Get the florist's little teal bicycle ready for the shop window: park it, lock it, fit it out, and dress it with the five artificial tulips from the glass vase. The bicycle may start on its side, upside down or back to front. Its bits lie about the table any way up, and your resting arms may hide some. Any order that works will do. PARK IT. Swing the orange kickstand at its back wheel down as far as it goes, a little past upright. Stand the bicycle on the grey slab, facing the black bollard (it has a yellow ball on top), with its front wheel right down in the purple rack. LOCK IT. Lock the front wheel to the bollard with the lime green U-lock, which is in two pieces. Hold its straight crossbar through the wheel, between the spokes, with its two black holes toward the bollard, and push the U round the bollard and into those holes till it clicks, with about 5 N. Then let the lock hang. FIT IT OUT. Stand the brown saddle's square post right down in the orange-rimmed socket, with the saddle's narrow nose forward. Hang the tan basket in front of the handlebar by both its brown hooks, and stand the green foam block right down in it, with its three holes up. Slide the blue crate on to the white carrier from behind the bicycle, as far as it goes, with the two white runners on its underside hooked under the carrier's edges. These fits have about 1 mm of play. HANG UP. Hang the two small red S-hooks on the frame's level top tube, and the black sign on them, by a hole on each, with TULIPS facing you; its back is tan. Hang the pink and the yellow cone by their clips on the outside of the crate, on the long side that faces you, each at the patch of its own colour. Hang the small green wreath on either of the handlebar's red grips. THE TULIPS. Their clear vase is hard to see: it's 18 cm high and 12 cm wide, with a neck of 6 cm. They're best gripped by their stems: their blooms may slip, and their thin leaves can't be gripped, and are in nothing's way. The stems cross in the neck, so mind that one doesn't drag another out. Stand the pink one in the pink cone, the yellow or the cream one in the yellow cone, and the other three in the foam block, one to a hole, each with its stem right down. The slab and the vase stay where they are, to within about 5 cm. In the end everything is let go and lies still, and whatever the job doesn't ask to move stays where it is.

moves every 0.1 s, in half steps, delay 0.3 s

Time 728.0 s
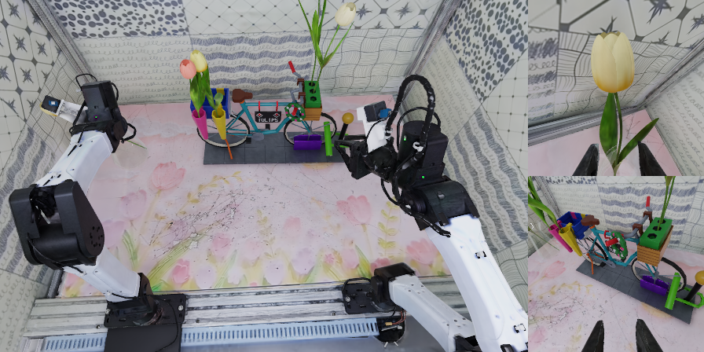C559 R545635355446539575584517551022 L378654390422540548533462586030

hold
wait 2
L491498512508494494500
L483498523517490489500
L477502525516490491500
L471510515510494493500
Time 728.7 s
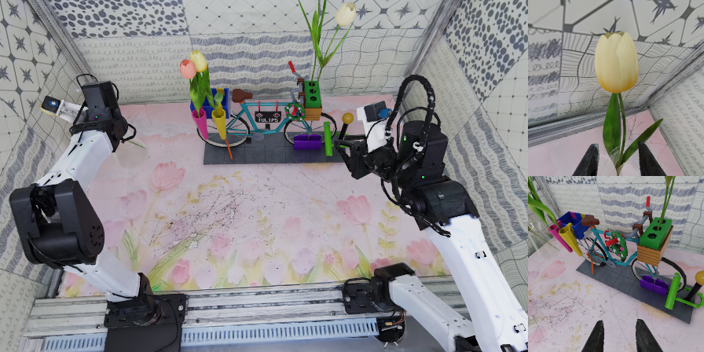C559 R545635355446539575584517551022 L377654390421540546532463587030

L474514509504498496500
L477508513
L485504517506502498500
L487502519506504498500
L487502519506506498500
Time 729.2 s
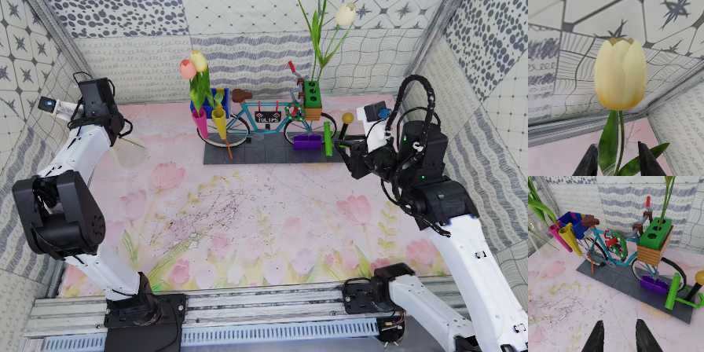C559 R545635355446539575584517551022 L373656392419541543525458587030

L485502517504506498500
L487502517504506498500
L489500515504506498500
L495500514502506498500
L497498512502506498500
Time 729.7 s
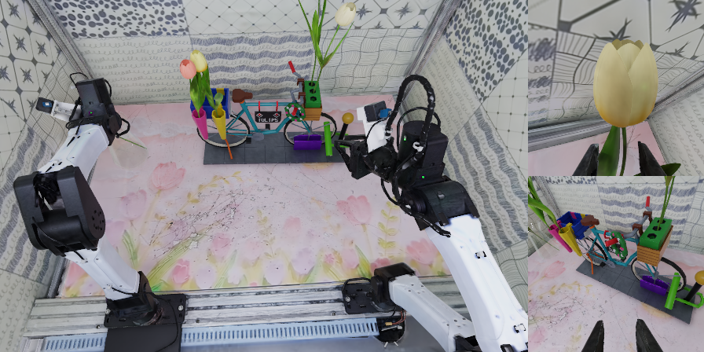C559 R545635355446539575584517551022 L370657394419540543524456587030

L499496510502506500500
L500500508502506500500
L500500508
L500502506
L500504504
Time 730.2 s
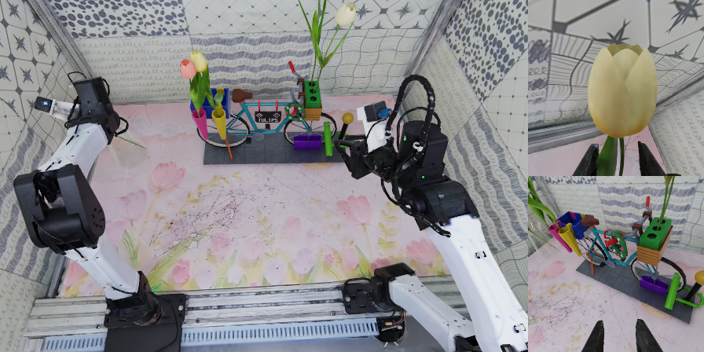C559 R545635355446539575584517551022 L369657395419540543524456586030

L500504502
L500506500
L500506498
L500506496
L500508496
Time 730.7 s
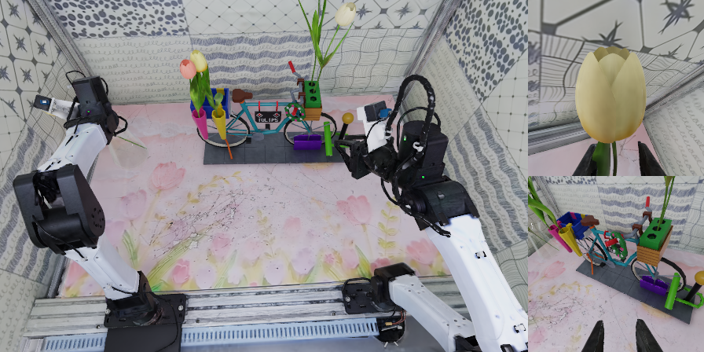C559 R545635355446539575584517551022 L369656396421540546526454585030

L500506496
L500504498
hold
hold
L500500498500500500495
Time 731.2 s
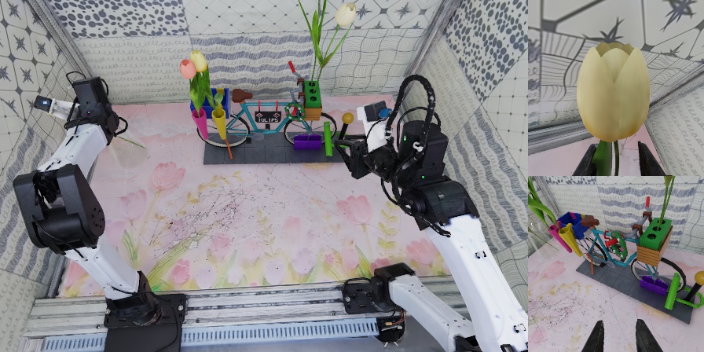C559 R545635355446538575584517551022 L369657396421540546527455585030

L500500498500500500495
L500500498500500500495
L500498500500500500495
L500496500500500500495
L500496500500500500495
L500498500500500500495
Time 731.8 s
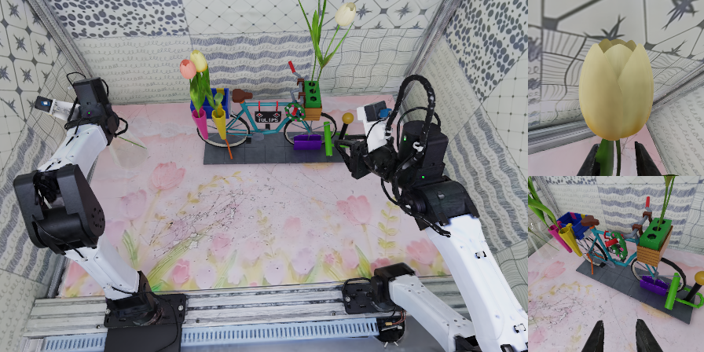C559 R545635355446538575584517551022 L369658396421540546527455585024

L500496500500500500495
L500496500500500500495
L500498500500500500495
L500496500500500500495
L500498500500500500495
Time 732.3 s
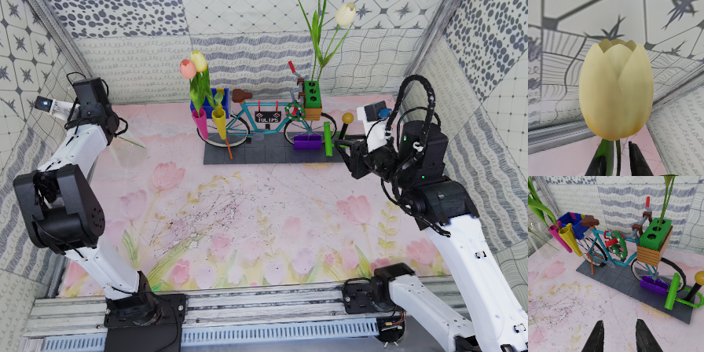C559 R545635355446538575584517551022 L369658396421540546527455585015

L500498500500500500495
L500496500500500500495
L500496500500500500495
hold
hold
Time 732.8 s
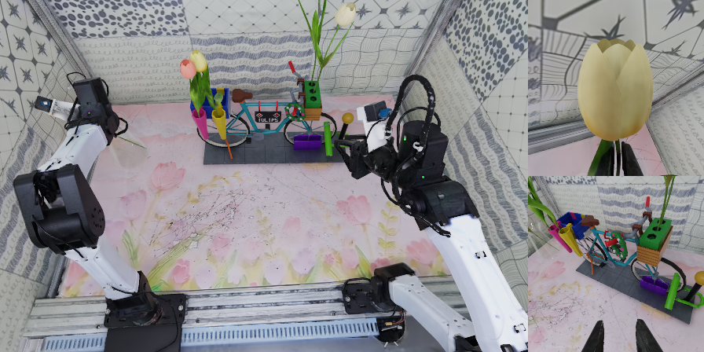C559 R545635355446538575584517551022 L369658396421540546527455585005

hold
hold
L500498500500500500509
hold
hold
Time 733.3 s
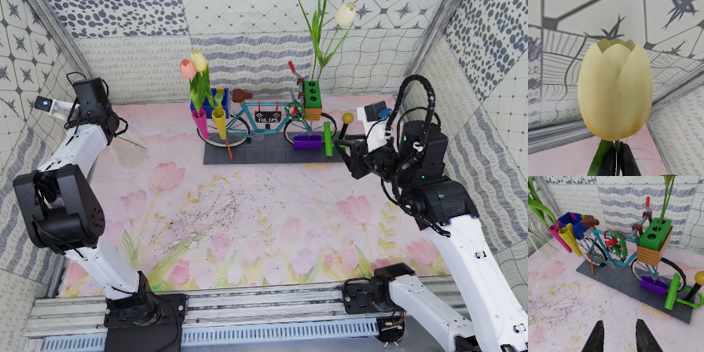C559 R545635355446538575584517551022 L369658396421540546527455586002

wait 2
L500482500500500506500
L502466500497498510500
L504452500495498516500
L506442498495498520500
L508442494493498520500
L514442493493498522500
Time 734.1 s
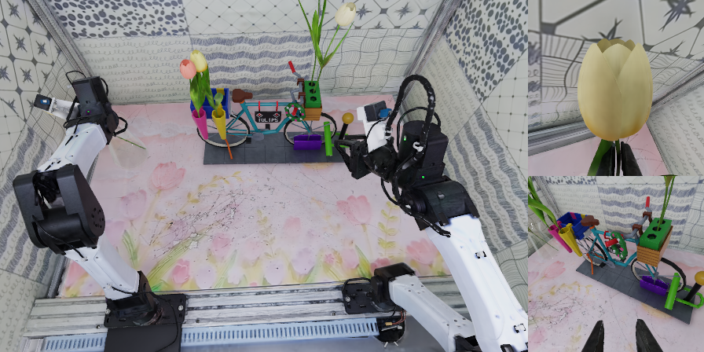C559 R545635355446538575584517551022 L369656396420540545527457586004

L516434493495498520500
L514430491497498520500
L511422487499496516500
L507420482501496514500
L507418480501496512500
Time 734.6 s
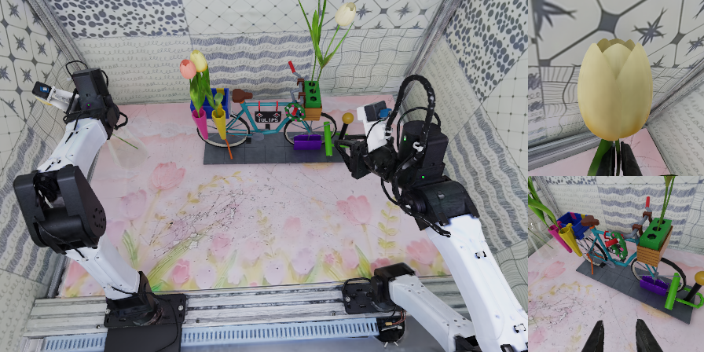C559 R545635355446538575584517551022 L369649397417534544532465588004

L509422478501498512500
L513426479499498512500
L515428479499498512500
L515428481499498512500
L515428481499498510500
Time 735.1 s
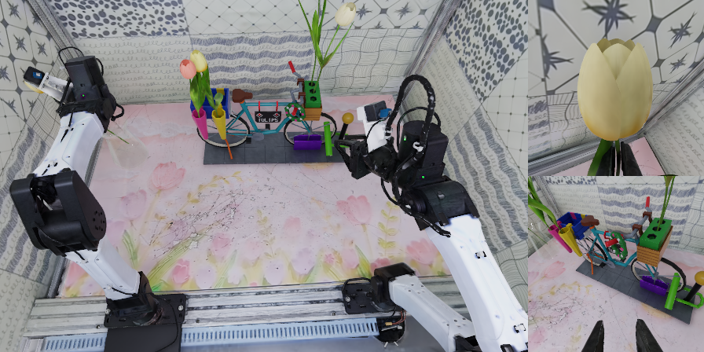C559 R545635355446538575584517551022 L370639396414529543533468589004

L517418481499498512500
L521410483497498514500
L523402485497498516500
L525400485495498518500
L529406489493498520500
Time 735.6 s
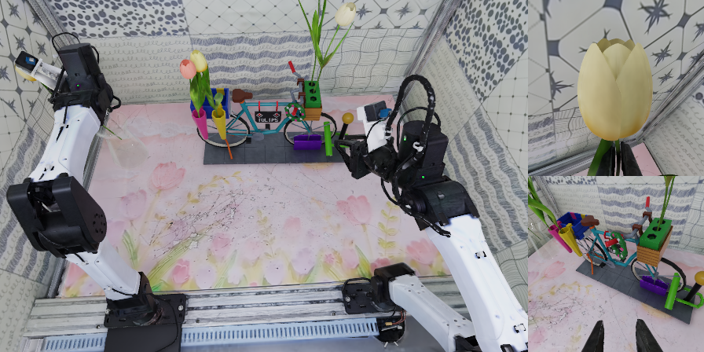C559 R545635355446538575584517551022 L371628395413525542535472589004

L530416494489498519500
L536426500487496519500
L540436506485496519500
L543452514481496519500
L547458516479496519500
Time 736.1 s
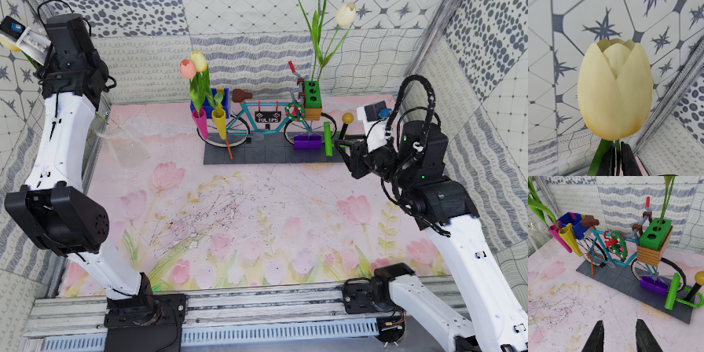C559 R545635355446538575584517551022 L376607394411515543539475589004

L533478514483496515500
L520496507488496509500
L506510502490496505500
L504512504494498502500
L504512506
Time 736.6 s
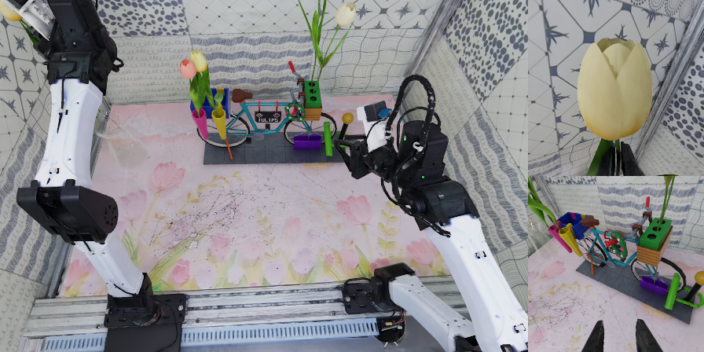C559 R545635355446538575584517551022 L383595396410508542541483590004

L506512508
L504512508
L506510508
L506506504
L504502502
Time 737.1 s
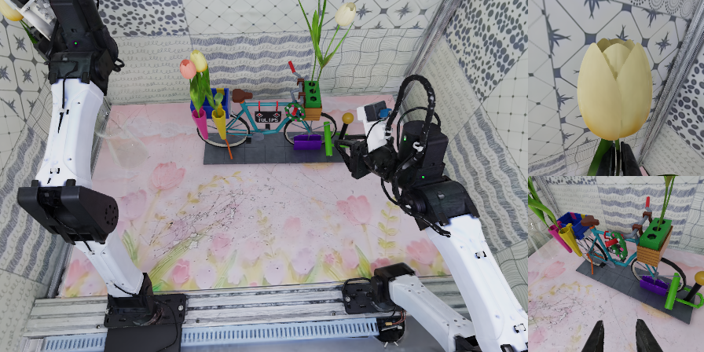C559 R545635355446538575584517551022 L383595395409508541540486591004

hold
hold
hold
R480500495504490504500 L527506487500510500490
R460500490510482507500 L553512477498520500496
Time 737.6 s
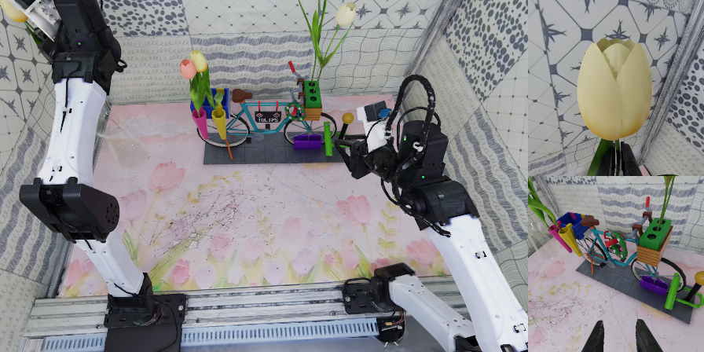C559 R545635355446538575584517551022 L384596396409508541540487591004

R445504485513476511500 L576512464498528500497
R437512481513472511500 L582486454506534500497
R439512481513472513500 L581472448514536499498
R439506483515472513500 L577474452514536499498
R439502483517472513500 L578484458510536499498
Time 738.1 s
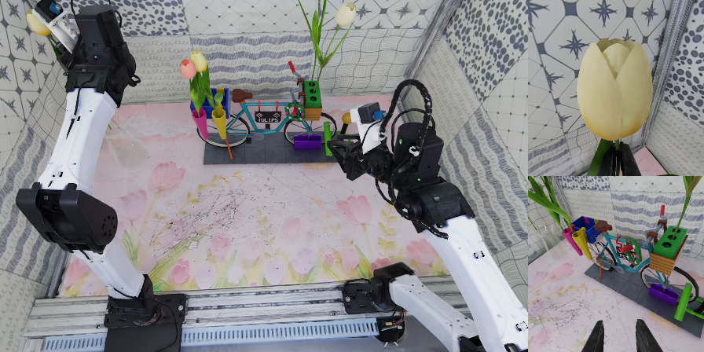C559 R539634353439533572579516559022 L393604395413512548548496588003

R437502483517472513500 L582494464508538498498
R437504483517472513500 L582500466504538498498
R437508485515472513500 L582500464504538498498
R439508485515472513500 L582498462506536498498
R439506483515472513500 L580500462506536498498
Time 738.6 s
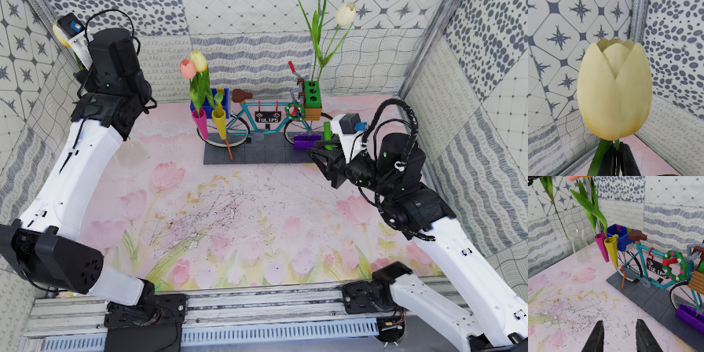C559 R527635350425522563566514574022 L409605386426511566566495575002

R439504481517472513500 L580500462506536498498
R439506479517472513500 L580500462504536498498
R441506479517472513500 L580500462504536498498
R441508479517472513500 L580502460504536498498
R441506479517472513500 L578506460504536498498
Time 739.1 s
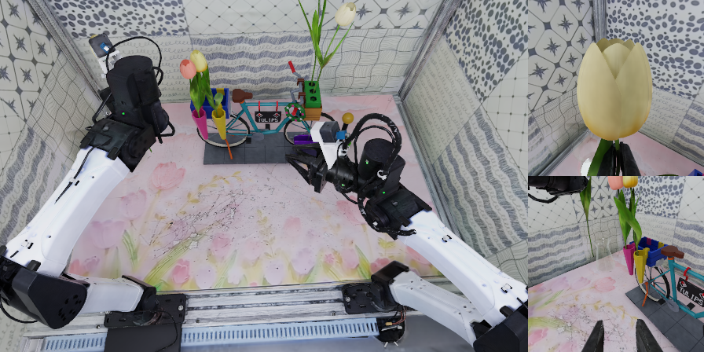C559 R515635347414510549550510586022 L427608378442512581581497558002

R443506477517472513500 L578506460504536498498
R463504482514480509500 L578506462504536496498
R483504487508488506500 L580504462504536496498
R497506490504494504500 L580506462504536496498
R500512492 L580506460504536496498
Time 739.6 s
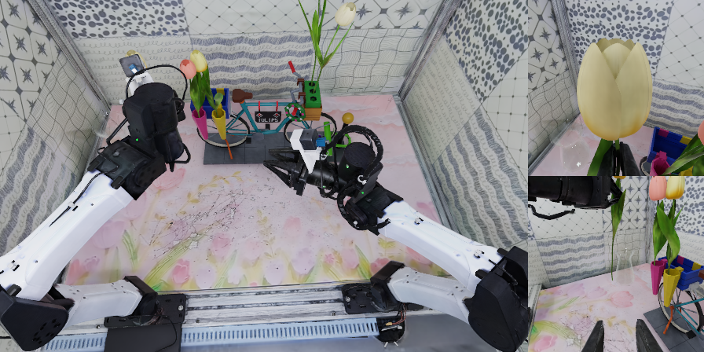C559 R502636344406500534534505594022 L444611371462513591592499539002

R500522496 L578506460504536496498
R500526496494498496500 L578504462504536496498
R500524498494500496500 L578504462504536496498
R500516500 L580504460504536496498
R500512500 L580504460504536496498
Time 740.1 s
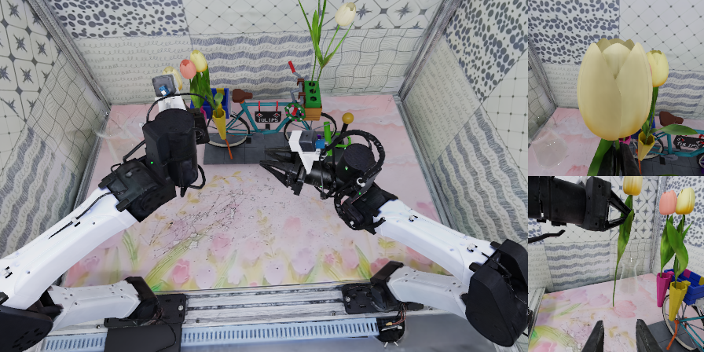C559 R501634343405494531531501595022 L461615363483514598599500517002

R500508502 L580504460504536496498
R500506502 L574502464504534494498
R500504500 L566502467504530494498
R498504500 L553500473504526494498
R498504500 L547500478504522494498
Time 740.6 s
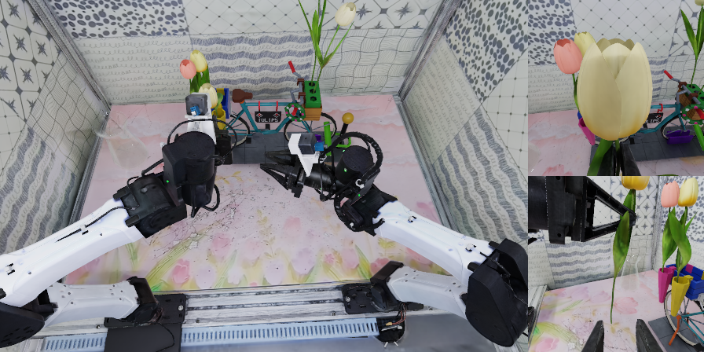C559 R501636343405496530530502595022 L477619355505515599600503495002

L541500482504520494498
L537500484502518494498
L535502488502516496498
L531502490502514496498
L529502489502514496498
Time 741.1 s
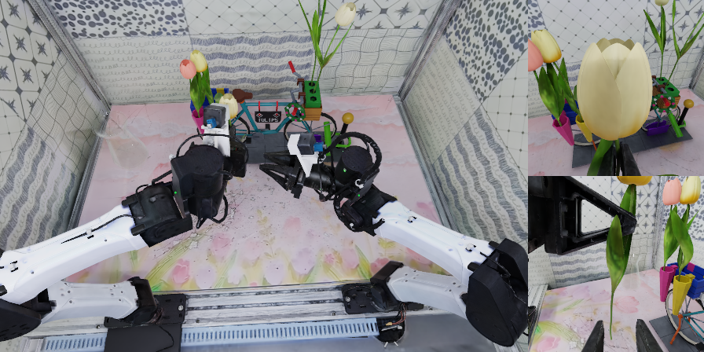C559 R501636342405497530530502595022 L486620350518514597598503482002

L527502489502512496498
L527502489502512496498
L524502491502512496498
L518502493502510496498
L512500495500508496498
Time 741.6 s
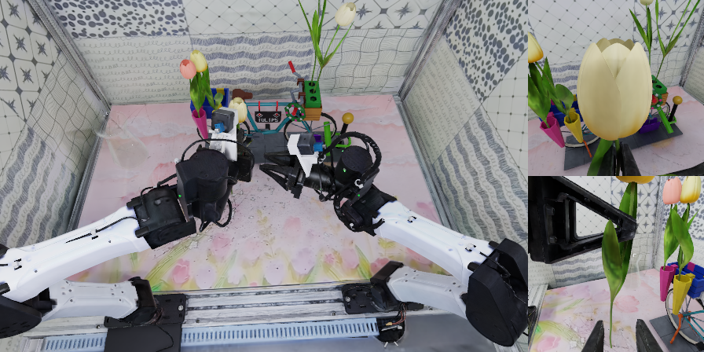C559 R501636342405497530530503595022 L490621348523514596597503476002

L510498497500506496498
L508498496500506496498
L508498496500506496498
L506496496502506496498
L504496496
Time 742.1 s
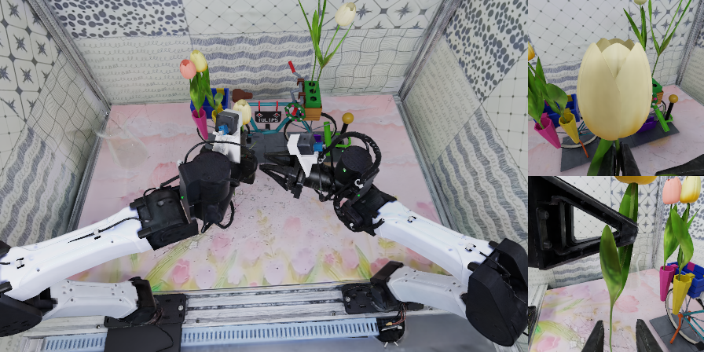C559 R501637342405497530530503595022 L492621348525514596597503474002

L502496498
L498494498
L496494500
L496496500
L496496500
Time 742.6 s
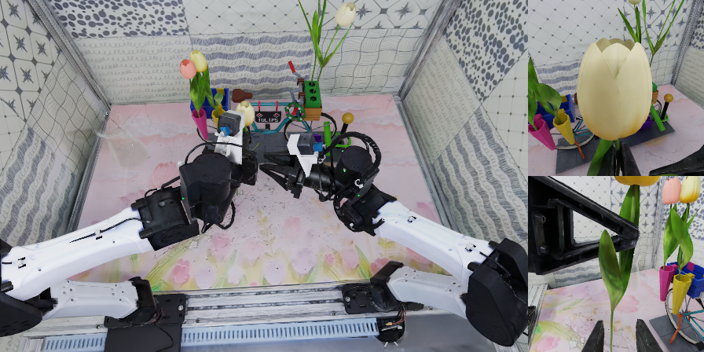C559 R501637342405497530530503595022 L493622348528514595596502471002

L496496500
L496496500
hold
hold
hold
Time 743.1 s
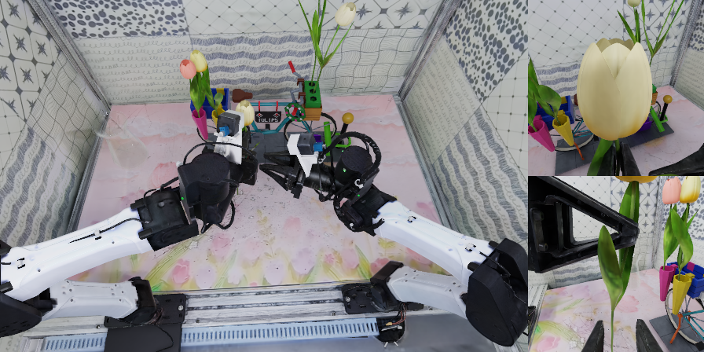C559 R501637342405497530530503595022 L493621347529513595596502471002

hold
R488500499494500502500
R474500497488498505500
R468500498488498505500
R470490504492500508500
R475476511498504508500
R477466513504504508500
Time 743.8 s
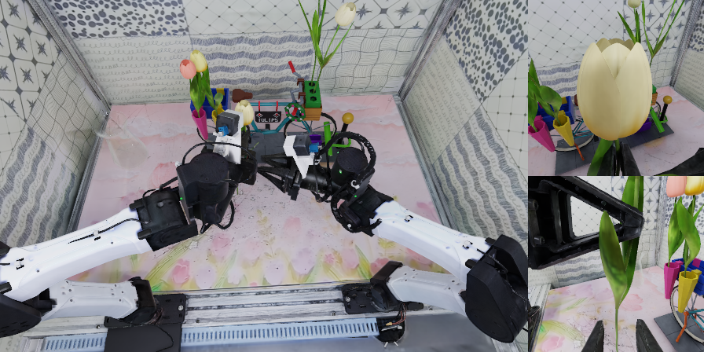C559 R498639342404499529529507596022 L493621347529513595596502471002

R477462513506504508500
R479466513508502508500
R486470509506502508500
R488470509506502508500
R486468507508502508500
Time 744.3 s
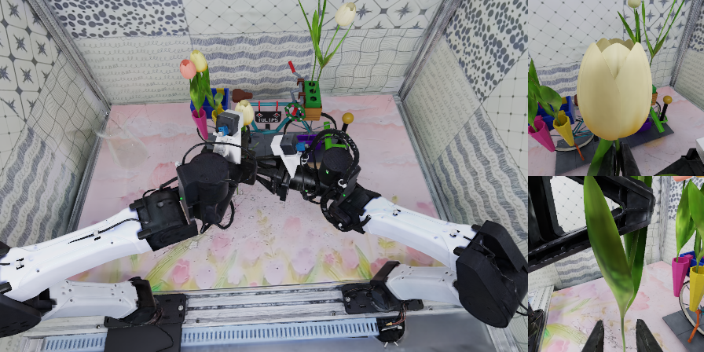C559 R493640342404501529529512595022 L493621347529513595596502471002

R484466507508500508500
R486468507508500506500
R488468507508500506500
R492468506508502506500
R494472504508502506500
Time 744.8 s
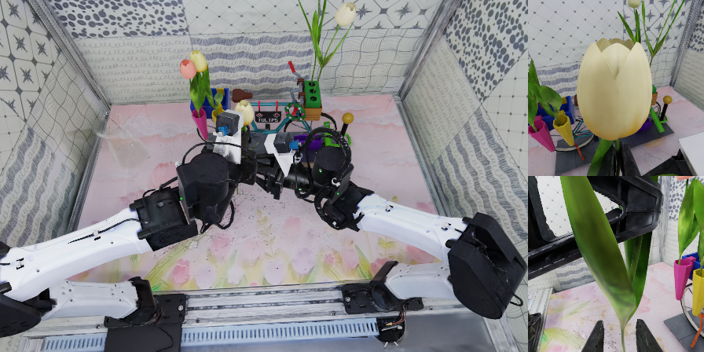C559 R490640343404500530529512595022 L493621347529513595596502471002

R498474504506500506500
R498474504506500506500
R498474504506500506500
R500474504508500506500
R500476504506500506500
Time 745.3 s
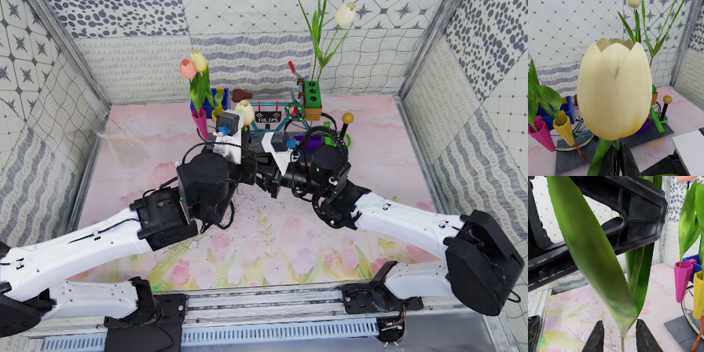C559 R489640344405500530530512595022 L493621347529513595596502471002

R500484502504500504500
R500492502
hold
hold
hold
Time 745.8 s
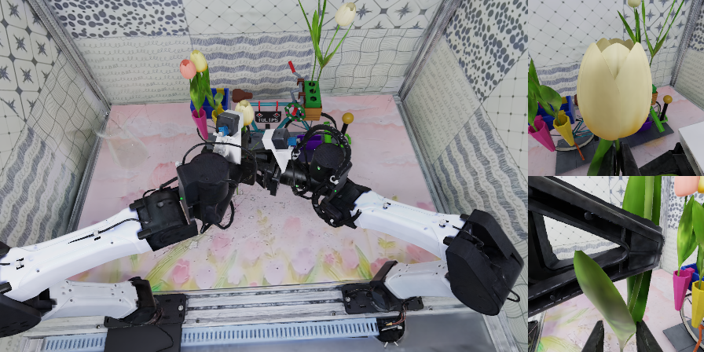C559 R489637344405496530529510595022 L493621347529513595596502471002

R500502500500500500495
R500502500500500500495
R500502500500500500495
R502502500500500500495
R502500498500500500495
R500502498500500500495
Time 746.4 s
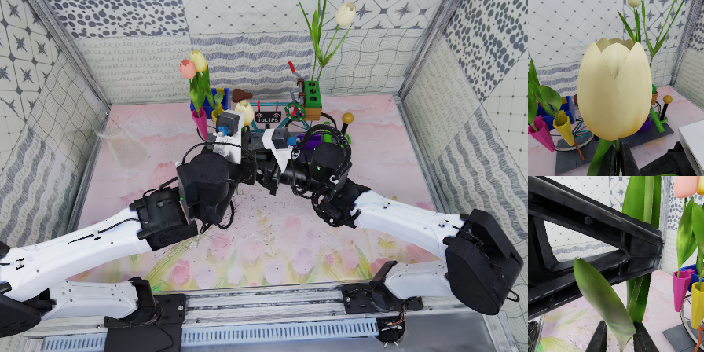C559 R488636344405496530529510595018 L493621347529513595596502471002

R500502498500500500495
R500502498500500500495
R500502496500498500495
R498500494
R498502494
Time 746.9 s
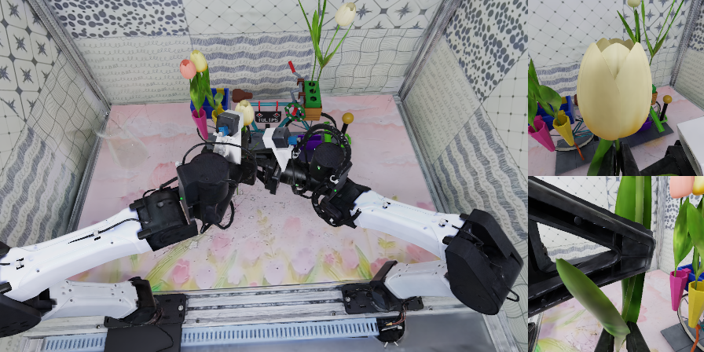C559 R489636345405496532531510594007 L493621347529513595596502471002

R498500494
R498502494
R498500494
R498500494
R500502494
R500502494
R500502494
R500502496
R500502496
R500502496
R500500496
R498500496
R498500496
R498500496
R500500496
R498500496
R498500496 L500500500500500498517
L500500500500500498517
L500500500500500498513
R505500514498508500500
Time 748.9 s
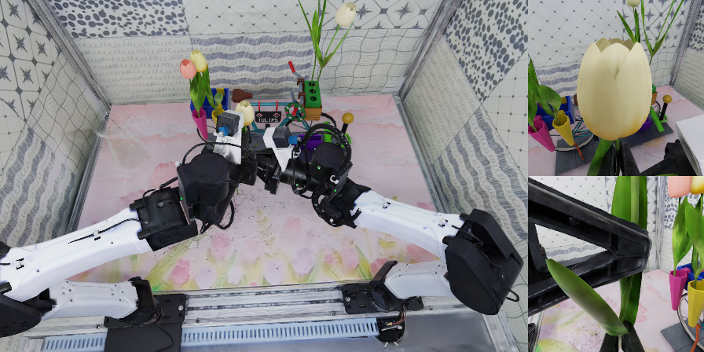C559 R489636345405496531531511594002 L493621347529513595596502471004

R507500520498512500500
R507500520496512500500
R507500518498510500500 L497498490
R505500514498508500500 L495498480
R503500510498506500500 L490496469
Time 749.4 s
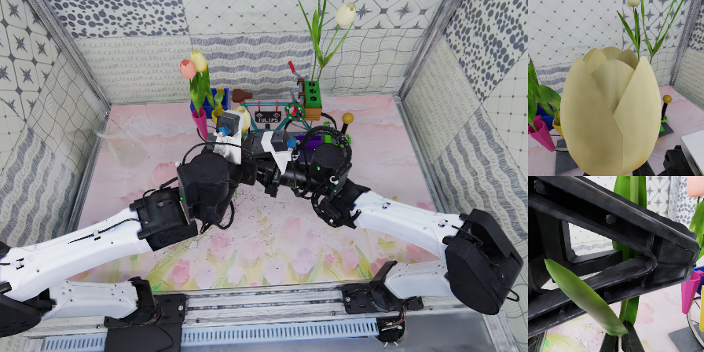C559 R488637342403496526525509596002 L493621347529513595596502471018

R502500506 L484496463
L478502465
L480510469496494506500
L481518473496494508500
L483522477495494510500
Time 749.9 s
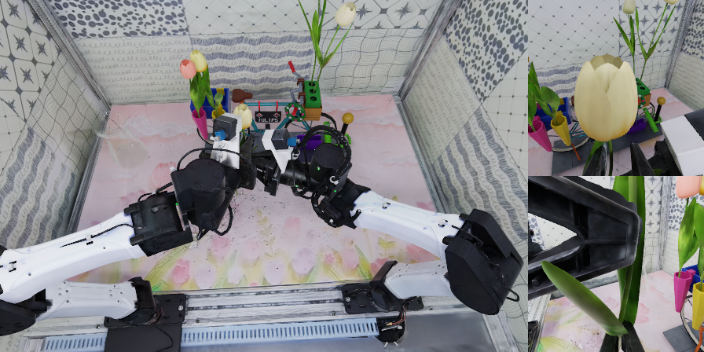C559 R488636344405496530529510595002 L493618343531511594595499469018

L483518481498494508500
L481516481498494506500
L481516481498496506500
L483520483498496508500
L487522489498496508500
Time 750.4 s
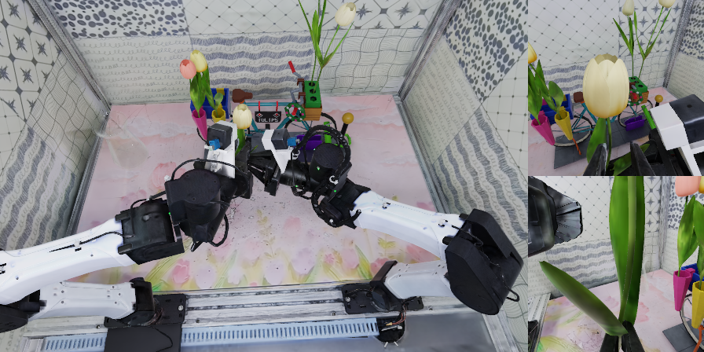C559 R488637344405497530529510595002 L492617338531511595595499469018

L490524493498496508500
L492524496498496508500
L492524496498496508500
L494522496498498508500
L494522498498498508500
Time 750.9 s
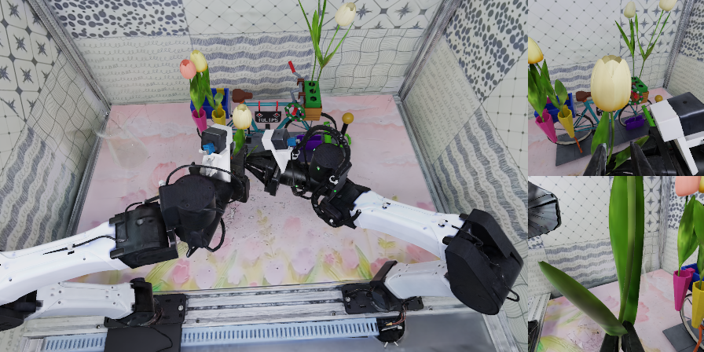C559 R488637344405497530529510595002 L491616336530511595595499470018

L494518498498498506500
L496510498
L496504500
hold
hold
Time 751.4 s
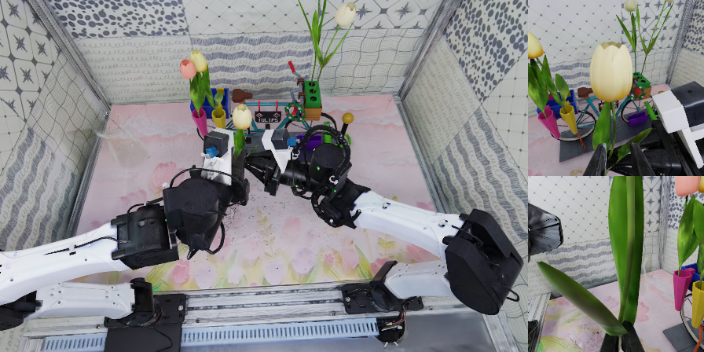C559 R488637344405497530529510595002 L490619336529513595596501471018

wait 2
R528488509498510500500 L480508509496502500500
R555478519498522500500 L459516516492504500500
R575472526498528502500 L447522519488506497500
R580474534496534500500 L443524519486510495500
R574492540490534495500 L449532519484516497500
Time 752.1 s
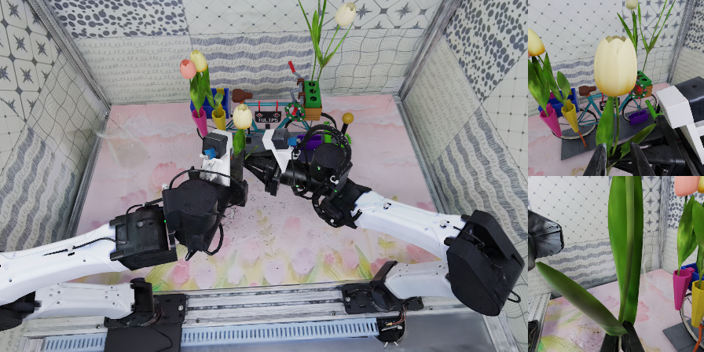C559 R490636344405496531531510595002 L488620336528514595596502471018

R568504544486534491500 L455538518482520499500
R564494547486534491500 L457540516482522499500
R560476549488534493500 L461538514480524499500
R558460549492534496500 L463538514480524497500
R555456551494534498500 L465538512480526497500
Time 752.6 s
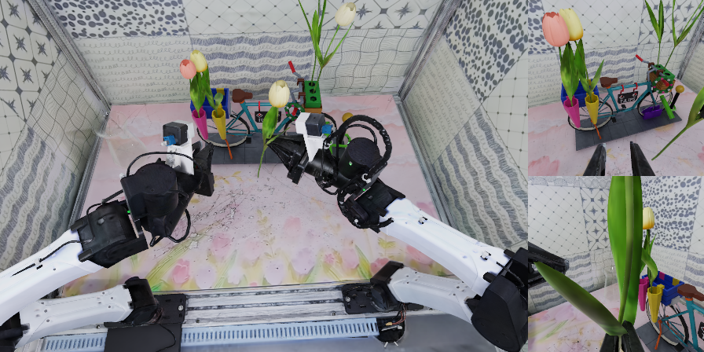C559 R505625349413493549548510587002 L471623342527519594596496473018

R555460553494534498500 L467540510482528497500
R551462555494532496500 L469536510482530497500
R549458557494532496500 L471532511484532497500
R545456560494532496500 L473530511484534497500
R541462564494532496500 L475528511486534495500
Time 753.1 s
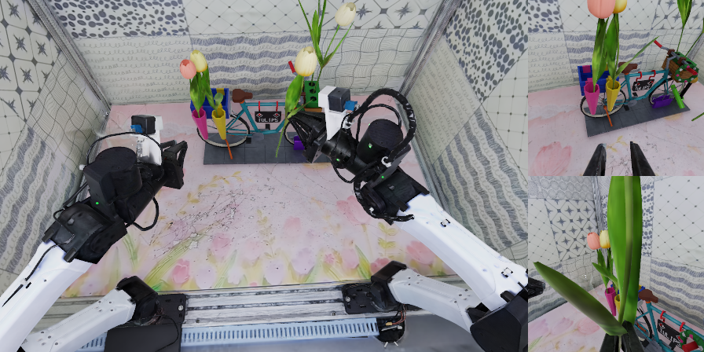C559 R516613358425493566565510575002 L456630348529529591596490473018

R538470570494534496500 L500516504492532498500
R538472572494536496500 L520506497496530498500
R535476568496532496500 L532492492502526498500
R536474572498534496500 L524486493504518498500
R538474576500536496500 L518484497506514498500
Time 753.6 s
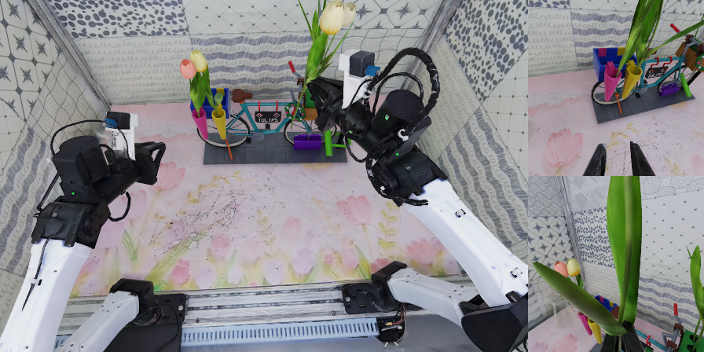C559 R525599367439490578578511562002 L444636351534538586594485470018

R531486564498530496500 L514484499506510500500
R529494562500528496500 L508484500506508500500
R529500562500528496500 L506486502506504500500
R525502565502528496500 L502486504
R523504563504526498500 L500488504
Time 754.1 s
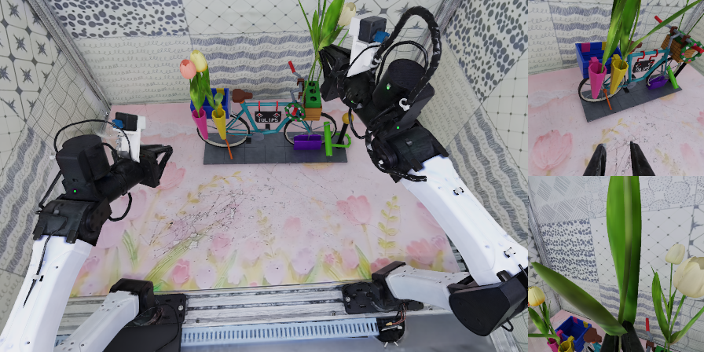C559 R530590378454488588587511547002 L447637350542539582591483462018

R519506553506524498500 L498488506
R520502545508522500500 L498492504
R516504537510516501500 L500496502
R512508531508512500500
R509514526506510498500
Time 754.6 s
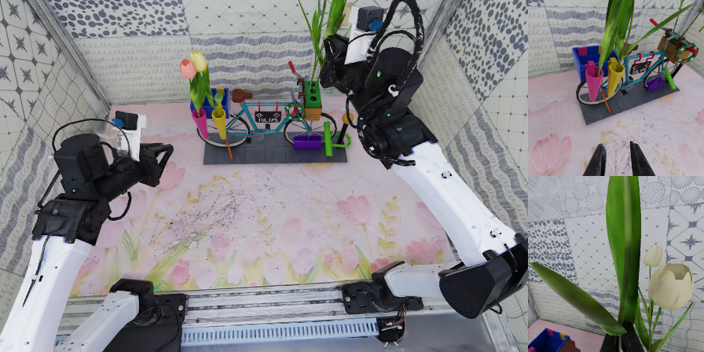C559 R534591387466489593593511535002 L448635350543537582590484460018

R505526524502508498500
R501538526500506496500
R499548528498504496500
R499550528498504496500
R499544524498504496500
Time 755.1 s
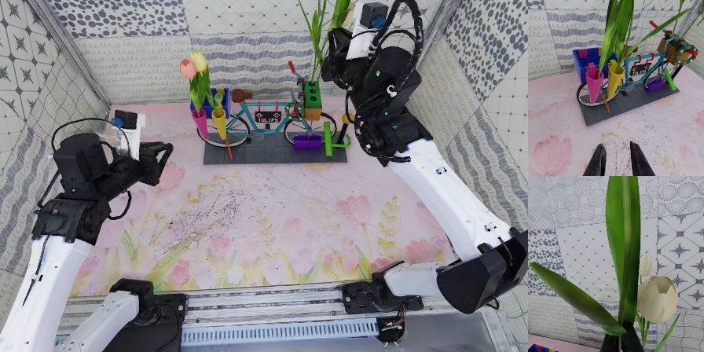C559 R536589389471483594594511531002 L448635350543537582590484460018

R497534522498504496500
R497528518
R497526518498502496500
R497528518496502496500
R497530518496502494500
